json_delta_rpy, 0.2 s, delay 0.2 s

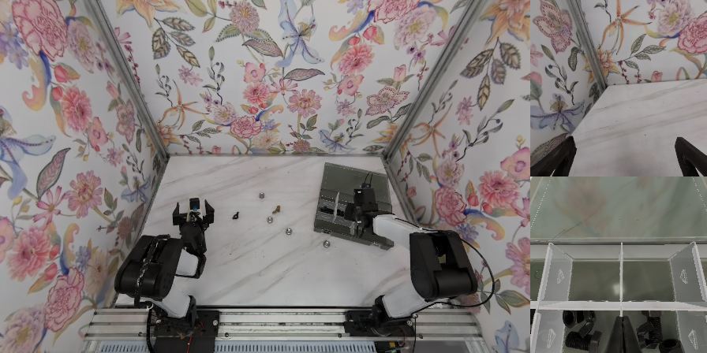R 384 -306 63, 62 -18 -77, -29 -96 -1, 2. L 361 329 143, 96 29 -5, 27 -94 -23, 95. Camera -126 57 890, 64 0 -77, 0 -100 0

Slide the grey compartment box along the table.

{"right": {"position": {"x": 0.6, "y": 0.4, "z": 2.2}, "rotation": {"roll": -1.0, "pitch": -1.1, "yaw": 0.0}, "grip": 0.24}, "left": {"position": {"x": 9.5, "y": -10.0, "z": -0.1}, "rotation": {"roll": -2.1, "pitch": 0.2, "yaw": -2.1}, "grip": 0.56}}
